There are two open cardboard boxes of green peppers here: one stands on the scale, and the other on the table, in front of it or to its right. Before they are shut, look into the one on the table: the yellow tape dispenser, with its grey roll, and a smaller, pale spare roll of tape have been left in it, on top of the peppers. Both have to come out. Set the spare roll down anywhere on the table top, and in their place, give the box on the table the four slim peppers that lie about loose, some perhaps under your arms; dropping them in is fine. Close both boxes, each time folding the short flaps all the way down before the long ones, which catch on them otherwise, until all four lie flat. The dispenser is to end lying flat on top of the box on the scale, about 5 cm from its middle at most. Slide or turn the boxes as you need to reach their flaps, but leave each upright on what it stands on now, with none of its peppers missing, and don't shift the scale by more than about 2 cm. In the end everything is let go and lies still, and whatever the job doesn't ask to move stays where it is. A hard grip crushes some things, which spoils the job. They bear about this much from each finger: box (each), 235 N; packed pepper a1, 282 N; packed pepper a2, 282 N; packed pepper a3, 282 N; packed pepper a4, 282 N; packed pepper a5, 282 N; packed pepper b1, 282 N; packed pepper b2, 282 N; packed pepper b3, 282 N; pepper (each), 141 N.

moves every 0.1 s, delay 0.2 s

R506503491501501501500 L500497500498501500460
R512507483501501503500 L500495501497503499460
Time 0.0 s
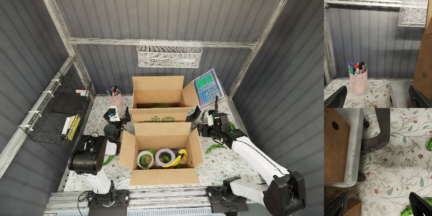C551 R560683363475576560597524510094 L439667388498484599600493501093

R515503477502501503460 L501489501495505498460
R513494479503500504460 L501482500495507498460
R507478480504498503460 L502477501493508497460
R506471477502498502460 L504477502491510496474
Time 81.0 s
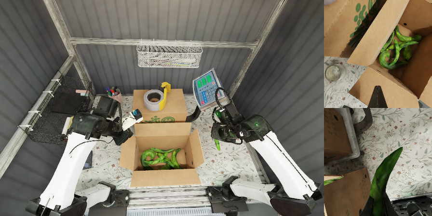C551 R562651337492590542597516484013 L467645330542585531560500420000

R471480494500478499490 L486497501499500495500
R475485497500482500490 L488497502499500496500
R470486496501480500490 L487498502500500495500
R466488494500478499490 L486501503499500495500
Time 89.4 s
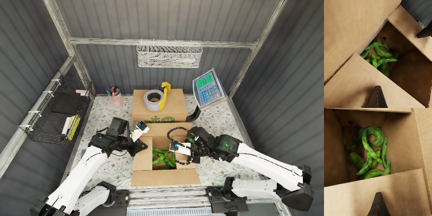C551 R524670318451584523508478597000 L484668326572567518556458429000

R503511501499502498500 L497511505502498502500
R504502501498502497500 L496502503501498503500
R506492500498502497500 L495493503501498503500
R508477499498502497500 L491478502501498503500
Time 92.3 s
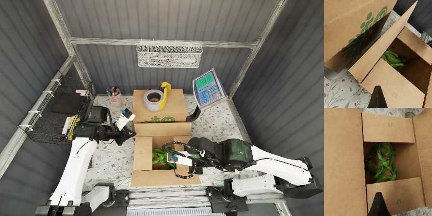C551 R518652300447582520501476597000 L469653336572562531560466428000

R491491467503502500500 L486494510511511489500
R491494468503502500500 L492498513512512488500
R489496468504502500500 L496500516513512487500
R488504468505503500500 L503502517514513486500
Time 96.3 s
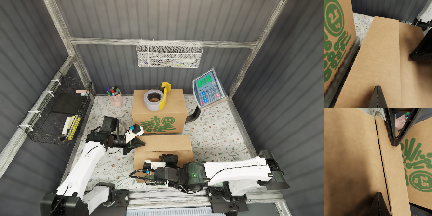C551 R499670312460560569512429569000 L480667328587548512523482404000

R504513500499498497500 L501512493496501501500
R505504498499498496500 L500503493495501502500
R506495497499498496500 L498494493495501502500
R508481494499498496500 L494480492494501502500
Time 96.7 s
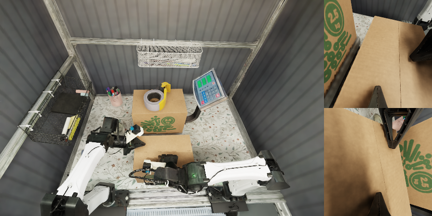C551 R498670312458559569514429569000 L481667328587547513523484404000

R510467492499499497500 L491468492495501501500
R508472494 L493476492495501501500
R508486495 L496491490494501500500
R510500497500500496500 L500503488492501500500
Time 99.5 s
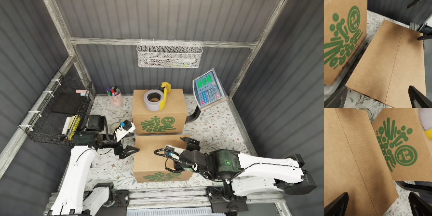C551 R519655317459564565532444576092 L471656326580554526542481411092

R539502503484506508500 L470495503497480512500
R539502502484506508500 L469494503497480512500
R535502499485505508500 L471494503497481512500
R529503497486504507500 L473495503498483511500
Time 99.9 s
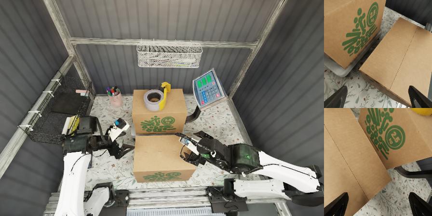C551 R533652322459567562547457577092 L464653327569560539559484421092

R522504495487502506500 L476496502498485510500
R511505494490499504500 L481498502498489508500
R508503493491498504500 L483498502499490508500
R506502494493498503500 L485497503499491507500
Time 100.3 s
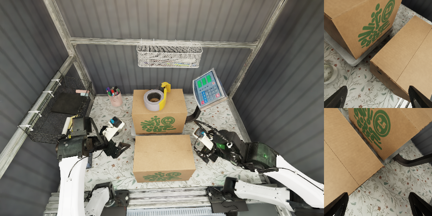C551 R544651324459569559558470576092 L458651327559565547571486431092

R508501495494499503500 L485496503500491507500
R507499496495499503500 L485495503501492507500
R506498495496498503500 L485495503501493507500
R505498496496498503500 L486496503501493507500
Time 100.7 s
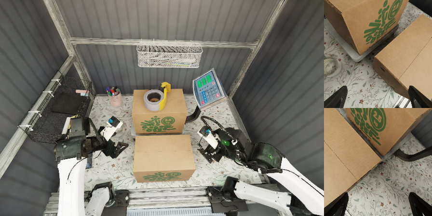C551 R548651323459571557562476575092 L456651327554568550575487436092

R505496496496498504500 L487495503501493506500
R504496496497497504500 L487496503500493506500
R501496496498496503500 L489496503501494506500
R497495495499495502500 L490496503501496505500
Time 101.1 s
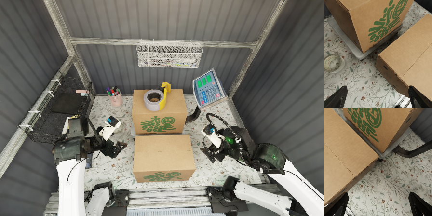C551 R552652324459572556565480573092 L454651327551569552578489439092

R495496495499495502500 L491497503501497505500
R496496496499496501500 L492497503501497505500
R496495497499496501500 L493496503502498505500
R496495497500496501500 L493496503502498505500
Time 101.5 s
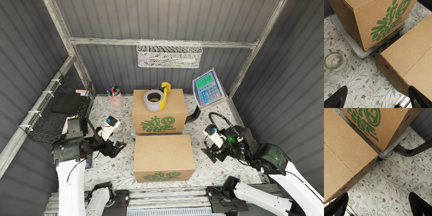C551 R552652323458572555565482574092 L453651327549570553580489441092

R496495498500497502500 L494497503501498504500
R497496499 L496498502501499503500
R498498500 L498500501
R499498501
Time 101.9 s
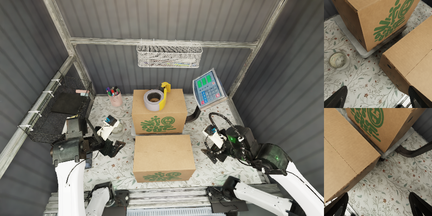C551 R552651322456572553563483576092 L452650327546570554581492442092

hold
hold
hold
hold
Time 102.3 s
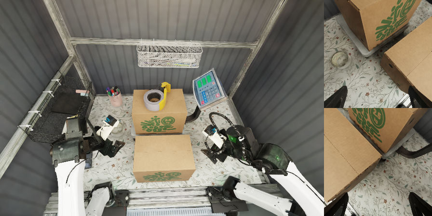C551 R551651322455572553563483576092 L451650328544571555582493443092

hold
hold
hold
hold
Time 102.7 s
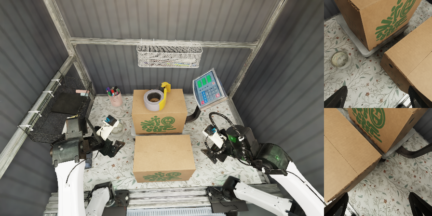C551 R551651322455572553563483576092 L451650328544571555582493443092

hold
hold
hold
hold
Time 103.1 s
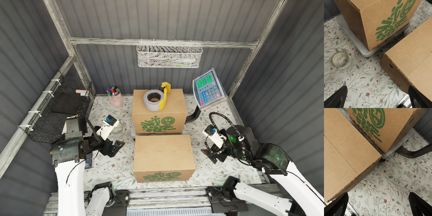C551 R551651322455572553563483576092 L451650328544571555582494443092

hold
hold
hold
hold
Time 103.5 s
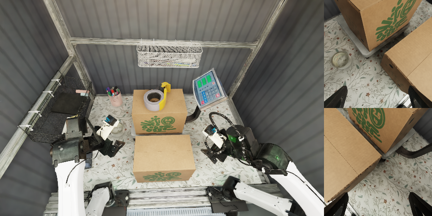C551 R551651322455572553563483576092 L451650328544571555582494443092

done
